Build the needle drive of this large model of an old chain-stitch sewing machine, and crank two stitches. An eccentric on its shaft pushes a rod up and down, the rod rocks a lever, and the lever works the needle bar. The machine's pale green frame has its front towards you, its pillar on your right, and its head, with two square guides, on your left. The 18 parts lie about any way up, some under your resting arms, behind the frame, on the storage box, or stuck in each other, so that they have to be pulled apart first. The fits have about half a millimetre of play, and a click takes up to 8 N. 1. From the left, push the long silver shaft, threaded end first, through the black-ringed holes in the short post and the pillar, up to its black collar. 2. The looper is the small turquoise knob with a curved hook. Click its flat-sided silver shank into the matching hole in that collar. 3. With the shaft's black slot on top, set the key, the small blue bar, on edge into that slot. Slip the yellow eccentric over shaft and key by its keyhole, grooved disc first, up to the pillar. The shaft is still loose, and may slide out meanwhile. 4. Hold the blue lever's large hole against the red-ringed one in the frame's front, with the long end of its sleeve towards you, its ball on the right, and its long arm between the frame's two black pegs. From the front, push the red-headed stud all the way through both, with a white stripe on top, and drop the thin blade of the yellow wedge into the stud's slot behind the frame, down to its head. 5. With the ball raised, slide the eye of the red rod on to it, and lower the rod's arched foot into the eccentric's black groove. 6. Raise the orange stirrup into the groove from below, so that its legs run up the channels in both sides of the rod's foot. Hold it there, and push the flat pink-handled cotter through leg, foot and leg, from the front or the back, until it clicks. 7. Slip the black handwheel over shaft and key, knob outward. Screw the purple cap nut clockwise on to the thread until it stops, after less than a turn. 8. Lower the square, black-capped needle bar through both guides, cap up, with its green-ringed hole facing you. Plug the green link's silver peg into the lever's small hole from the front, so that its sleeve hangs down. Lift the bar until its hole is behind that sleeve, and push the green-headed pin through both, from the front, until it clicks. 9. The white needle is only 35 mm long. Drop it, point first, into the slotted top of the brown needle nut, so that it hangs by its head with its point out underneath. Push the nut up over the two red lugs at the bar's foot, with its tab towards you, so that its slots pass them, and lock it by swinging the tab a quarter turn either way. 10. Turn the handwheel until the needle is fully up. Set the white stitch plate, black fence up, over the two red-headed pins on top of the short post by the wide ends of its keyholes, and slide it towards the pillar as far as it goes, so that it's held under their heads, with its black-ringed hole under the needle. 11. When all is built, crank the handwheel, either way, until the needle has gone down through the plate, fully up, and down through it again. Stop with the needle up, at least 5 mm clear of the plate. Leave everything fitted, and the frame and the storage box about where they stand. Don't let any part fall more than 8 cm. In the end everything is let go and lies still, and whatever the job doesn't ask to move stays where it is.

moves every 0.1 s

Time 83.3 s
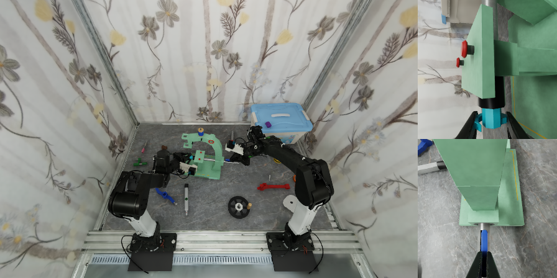C551 R529694370432572508515502599006 L475701380564535568492591460030

R502501498506499505495
R502496499506499505495
R502496500504500504495
R502496500503500503495
